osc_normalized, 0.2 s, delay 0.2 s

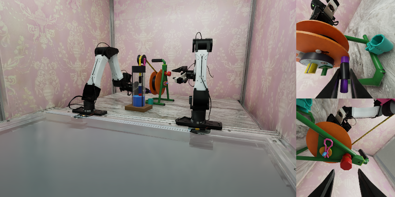R 402 -102 214, 17 99 -1, -35 7 94, 52. L 388 94 87, 22 -96 -18, -49 5 -87, 23. Camera -796 -343 273, 92 33 -19, 34 -94 0

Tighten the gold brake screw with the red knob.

[0.038, 0.054, 0.001, -0.004, -0.012, 0.000, 0.02, -0.002, 0.000, 0.001, -0.003, -0.001, -0.004, 0.60]
